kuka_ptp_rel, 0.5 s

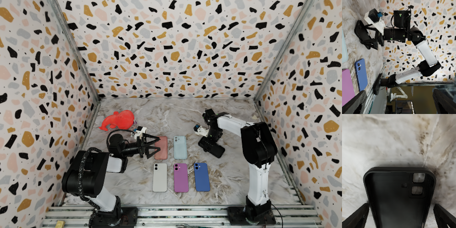R joints 20 120 83 -52 0 -31, 363 -174 16, 1 1 -100, 77 -64 1, 94. L joints -5 92 21 69 74 -89, 272 118 179, 19 -98 0, 1 1 100, 93. Camera -136 61 893, 64 -1 -77, -1 -100 1

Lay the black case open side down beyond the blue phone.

R: PTP_REL {A1 -0.39, A2 -0.95, A3 0.87, A4 -1.27, A5 -0.03, A6 -0.32}
R: GRIP(67.5)
L: PTP_REL {A1 -1.47, A2 0.43, A3 0.45, A4 0.01, A5 -1.58, A6 -0.06}
L: GRIP(94.0)
